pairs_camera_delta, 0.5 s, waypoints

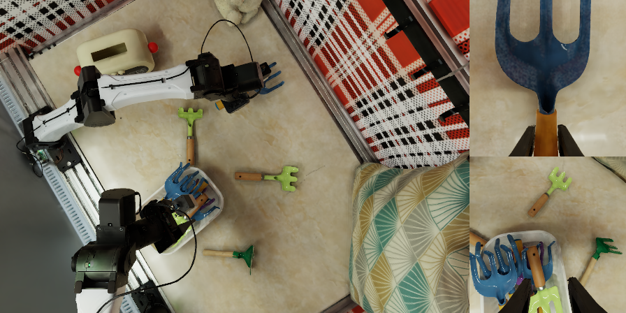R -117 138 700, 61 -14 78, 51 82 -25, 36. L 10 -177 854, 26 -7 96, 48 88 -7, 21. Camera 892, 0 -6 -100

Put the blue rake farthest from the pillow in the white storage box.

R: position x=+50 y=+0 z=-12 rotation rx=+3.3 ry=-10.3 rz=+9.2 grip=+1 | L: position x=-8 y=-2 z=-76 rotation rx=+0.7 ry=+3.6 rz=-0.3 grip=-21
